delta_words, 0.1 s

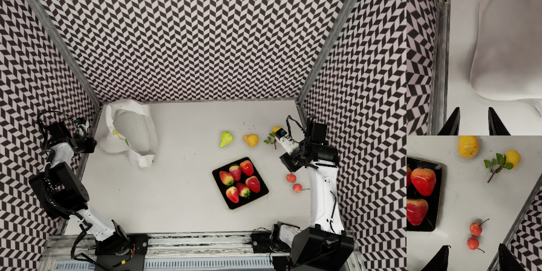R 319 771 388, -3 90 43, 82 -23 52, 54. L -526 862 516, 1 79 61, 100 0 -1, 32. Camera 978, -2 84 54, 100 2 0

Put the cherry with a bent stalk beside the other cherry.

done
